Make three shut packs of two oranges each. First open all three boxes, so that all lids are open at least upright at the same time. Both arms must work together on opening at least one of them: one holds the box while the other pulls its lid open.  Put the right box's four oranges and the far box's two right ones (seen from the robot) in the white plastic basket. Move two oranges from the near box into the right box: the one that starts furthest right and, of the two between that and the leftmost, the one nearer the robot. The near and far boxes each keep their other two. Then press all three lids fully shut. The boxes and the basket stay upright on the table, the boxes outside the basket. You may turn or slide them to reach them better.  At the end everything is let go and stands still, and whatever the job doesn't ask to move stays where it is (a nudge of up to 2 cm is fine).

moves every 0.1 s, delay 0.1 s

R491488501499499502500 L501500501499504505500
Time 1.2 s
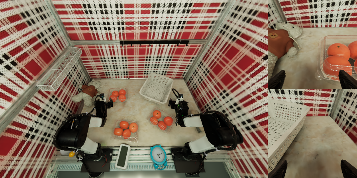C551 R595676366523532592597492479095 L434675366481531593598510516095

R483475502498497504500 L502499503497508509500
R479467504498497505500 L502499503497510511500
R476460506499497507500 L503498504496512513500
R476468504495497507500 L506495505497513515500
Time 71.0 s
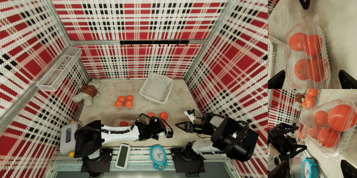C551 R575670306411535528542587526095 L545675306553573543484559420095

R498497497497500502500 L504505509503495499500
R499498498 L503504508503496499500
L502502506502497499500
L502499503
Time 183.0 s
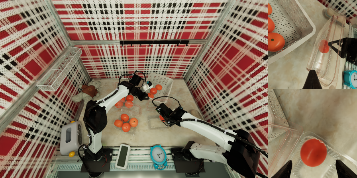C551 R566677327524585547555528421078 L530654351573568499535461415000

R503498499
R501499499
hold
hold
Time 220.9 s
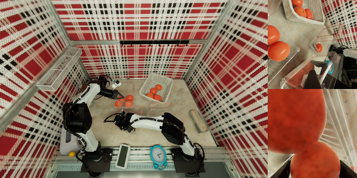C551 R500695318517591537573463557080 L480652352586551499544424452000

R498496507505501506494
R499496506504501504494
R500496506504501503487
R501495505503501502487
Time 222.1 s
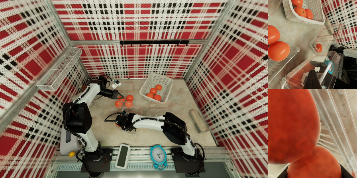C551 R500695320513591540575464555065 L480652352586551499544424452000

R498498500
R497495499
R496492498
R491475495
R486460491
R483444487
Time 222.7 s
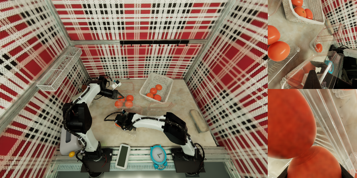C551 R498692321513590541576465555065 L480652352586551499544424452000

R483437480
R493457481499501497500
R504483485498501494500
R514508490497502490500
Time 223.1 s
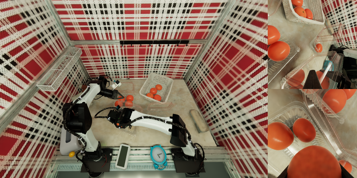C551 R489671318505590543578469555065 L480652352586551499544424452000

R512513493497502492500
R506512495498502494500
R503512496498501496500
R502511497499501496500
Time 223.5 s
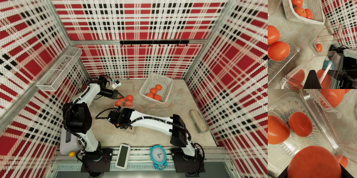C551 R493671317510590542577466555065 L480652352586551499544424452000

R500510498
R499507498
R499503499
R499499500
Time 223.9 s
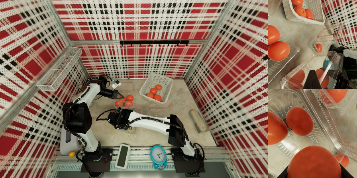C551 R493674316514590540576464554065 L480652352586551499544424452000

R499498500
R499498500
R499498500
R499498500
R499498501
R499498500
R499498500
R499498500
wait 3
R510492492499496500500
R519485483499492500500
R528478475499488499500
R522475479499489501500
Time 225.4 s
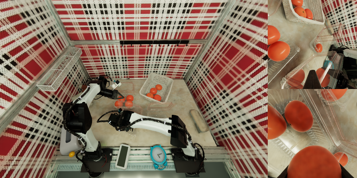C551 R497673313514590540573463557065 L480652352586551499544424452000

R522475482499488501500
R528481485498487499500
R537484483498485497500
R529486486498487498500
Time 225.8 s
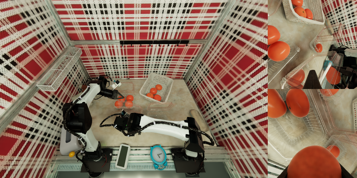C551 R505665307510590542567463565065 L480652352586551499544424452000

R529485489498485499500
R533488492497484497500
R542489492497482496500
R533490494497485497500
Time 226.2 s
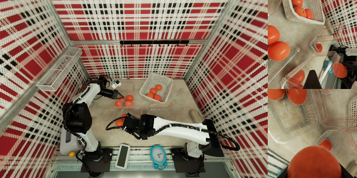C551 R515660304505590543557462573065 L480652352586551499544424452000

R534493498496485497500
R537498503496484495500
R544502504495482493500
R532501502496484496500
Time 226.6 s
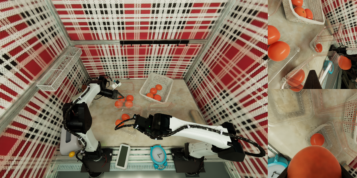C551 R527656304503590543546461580065 L480652352586551499544424452000

R529503505496483496500
R531508509496482495500
R538512513495481494500
R528509509496483496500
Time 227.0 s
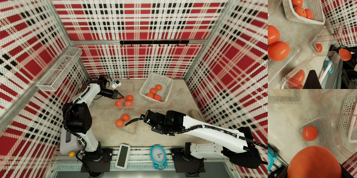C551 R541657308503591541532460586065 L480652352586551499544424452000

R522511510496481497500
R521517513496480497500
R526521517495480496500
R520517514496481497500
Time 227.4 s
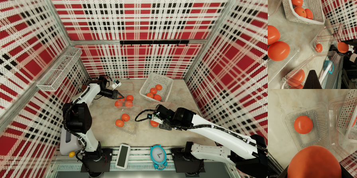C551 R552660313504592539520461590065 L480652352586551499544424452000

R511515513497482499500
R506516511498484500500
R506518510498487501500
R505515509498489502500
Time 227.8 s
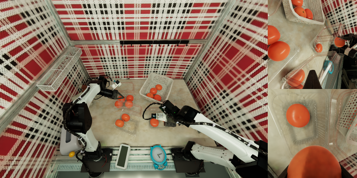C551 R558663317504593538509462592065 L480652352586551499544424452000

R502512508499491502500
R500510506499492503500
R499510504499493503500
R500510504498494503500
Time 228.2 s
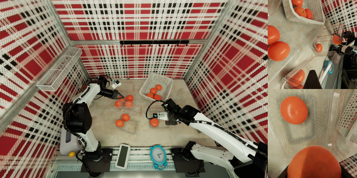C551 R561666320504593538504462593065 L480652352586551499544424452000

R500510503498494503500
R501510503499494503500
R500511502498495502500
R498508500498495503500
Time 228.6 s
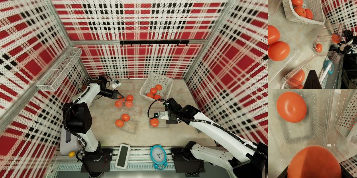C551 R562667322503593537502463593065 L480652352586551499544424452000

R495506499499496503500
R495506499499497503500
R496506498499497503500
R497506498498498503500
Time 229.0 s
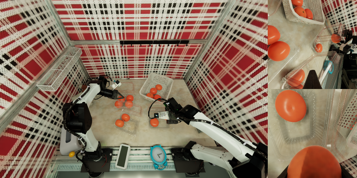C551 R562668322503593538500462593065 L480652352586551499544424452000

R497505498498498503500
R497502499
R498501499
hold
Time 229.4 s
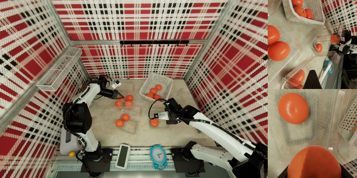C551 R562669322500593536500464593065 L480652352586551499544424452000

hold
hold
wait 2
R500515499501500499500
R499530498
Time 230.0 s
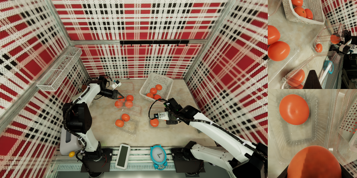C551 R561670321499593536500464593065 L480652352586551499544424452000

R499527498
R497524503
R494520507504500501500
R495524506
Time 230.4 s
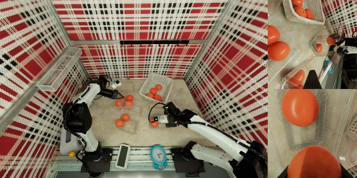C551 R562680320499594535499465594065 L480652352586551499544424452000

R496523505
R496513506
R496510506
R497509505
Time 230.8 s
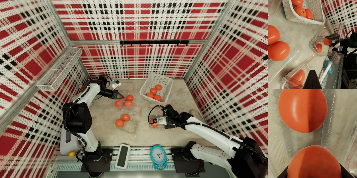C551 R562685320499593536498464593065 L480652352586551499544424452000

R498512503
R499512502
R499511503
R498510503
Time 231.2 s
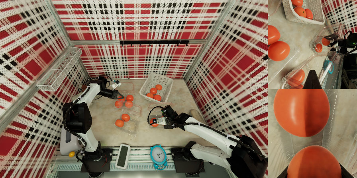C551 R562688320499593536499464593065 L480652352586551499544424452000

R499509502500501499521
R499508502500501499521
R499505501500501499513
R500505500
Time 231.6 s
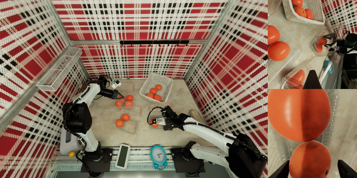C551 R561690321499593537499463593084 L480652352586551499544424452000

R500504500
R500504500
R501503499
R501503499
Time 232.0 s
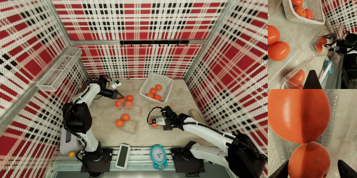C551 R561691321499593537499463593084 L480652352586551499544424452000

R501502499
R501502499
hold
hold
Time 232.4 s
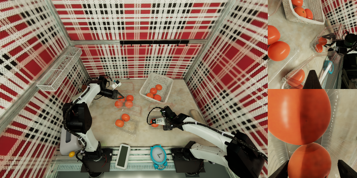C551 R561691321500593536499464593084 L480652352586551499544424452000

hold
R500485499 L498499494
R500470499 L496497488
R499458500 L495496484
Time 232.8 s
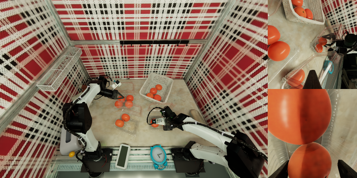C551 R562691320501594535499465594084 L480652352586551499544424452000

R494451497502503503500 L494493480
R491453488500506504500 L494489478
R491458480498508504500 L495489478
R489460479497512506500 L494492477
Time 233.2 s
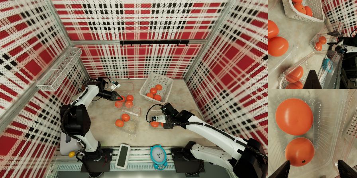C551 R558677320498593538501462593084 L478651348586551499545424453000

R487460479497515507500 L494496477
R485459480497517508500 L494498477
R491469485497514507500 L496498482
R490471489497515507500 L497497483
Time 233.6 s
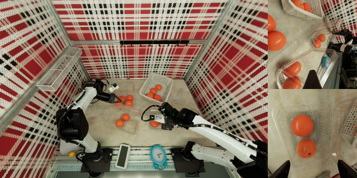C551 R551665314494593536513465593084 L476651343586551499545424453000

R487471490496516507500 L496497482
R479464490497517508500 L495498480
R475461494497519510500 L497496485
R476462497496520510500 L499495491
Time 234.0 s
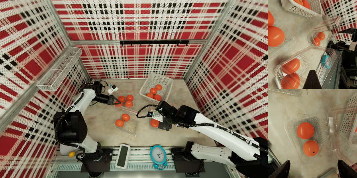C551 R544654311491593534530469590084 L475651339586551500545424453000

R480468499496519509500 L501495494
R476468502495521510500 L502485507502498499500
R472468504495522511500 L503475519504496499500
R469470508495522511500 L500465529508493500500
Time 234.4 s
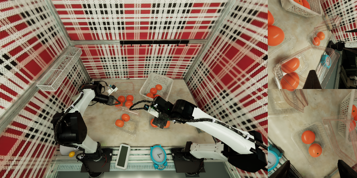C551 R536646313490594534547475585084 L475649340586551501545425452000

R472476509495521511500 L496464532511490501500
R478481508494519509500 L493470530510489501500
R476484512494520510500 L491471531513489503500
R472485516494521511500 L489465534519490505500
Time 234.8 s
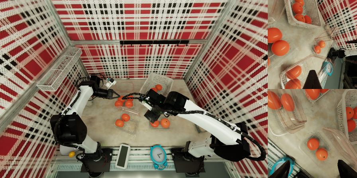C551 R526639317487594532565483574084 L474640349585551512550429450000

R478489513495517509500 L491468528518492505500
R480493515495517508500 L490467529519493506500
R481495517496518508500 L489467531520493507500
R481495519496517508500 L489468531520494507500
